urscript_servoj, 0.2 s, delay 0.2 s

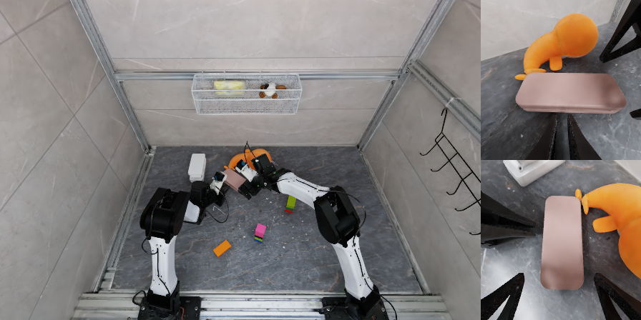R joints 35 130 100 -22 -10 -14, 462 45 63, 40 48 -78, 78 -63 1, 93. L joints -11 121 47 50 26 12, 469 141 33, 72 -58 -37, -63 -78 0, 12. Camera -107 66 901, 65 1 -76, 1 -100 -1
servoj([0.6056, 2.2714, 1.7403, -0.3910, -0.1791, -0.2452]) # right
rq_move(3) # right
servoj([-0.1921, 2.1203, 0.8197, 0.8645, 0.4466, 0.2123]) # left
rq_move(221) # left

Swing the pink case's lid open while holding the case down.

servoj([0.5995, 2.2849, 1.7453, -0.3457, -0.1964, -0.2392]) # right
rq_move(0) # right
rq_move(223) # left
